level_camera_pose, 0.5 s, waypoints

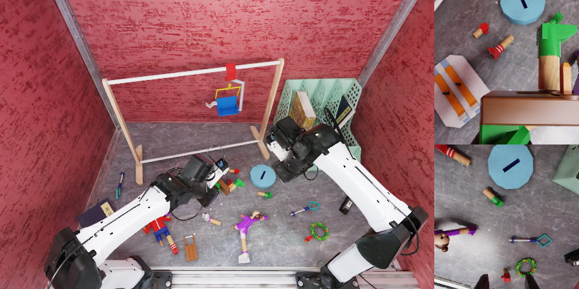R 236 632 400, 6 96 27, 86 -18 47, 28. L -3 704 379, 42 80 43, 68 4 -74, 24. Camera 890, 1 77 63, 100 -2 0
R559658350506596527586482547028 L499676345542580543568504426024

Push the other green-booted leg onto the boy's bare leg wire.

R547669356498598521553483583028 L500676343544581539569498427000
